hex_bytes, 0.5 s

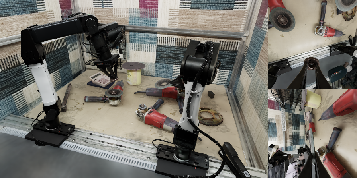R 195 418 825, -75 40 53, 42 90 -9, 8. L -96 336 737, 30 95 0, 85 -27 -45, 20. Camera 600, 0 48 88, 100 1 0

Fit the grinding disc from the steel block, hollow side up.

58375992C8235016D3FFF800800800800800800FFF
